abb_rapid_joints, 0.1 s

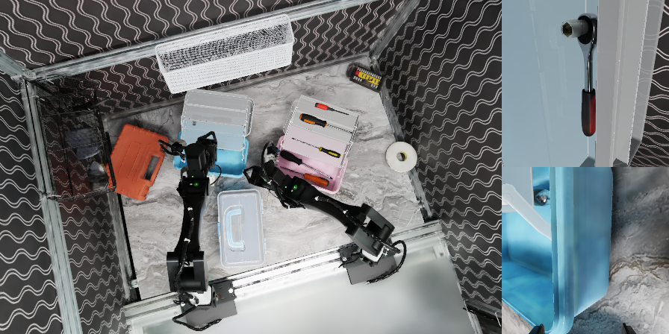R joints 40 113 72 -4 -4 70, 387 37 79, 48 51 -71, -28 -68 -67, 47. L joints -14 112 79 -3 10 -84, 529 144 151, 74 -36 -57, 52 -23 82, 43. Camera 212 85 1246, 17 -4 -98, -26 -97 0
T_ROB_R: MoveAbsJ [40.1,112.9,71.5,-4.0,-4.3,69.8], vmax, fine, tool0;
T_ROB_R: g_MoveTo 47.1;
T_ROB_L: MoveAbsJ [-14.1,111.8,79.2,-3.2,10.5,-84.4], vmax, fine, tool0;
T_ROB_L: g_MoveTo 42.9;

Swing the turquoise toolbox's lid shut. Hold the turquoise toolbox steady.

T_ROB_R: MoveAbsJ [39.9,113.0,72.2,-1.6,-5.8,68.9], vmax, fine, tool0;
T_ROB_R: g_MoveTo 45.8;
T_ROB_L: MoveAbsJ [-15.1,115.5,80.5,5.9,9.2,-85.7], vmax, fine, tool0;
T_ROB_L: g_MoveTo 43.7;
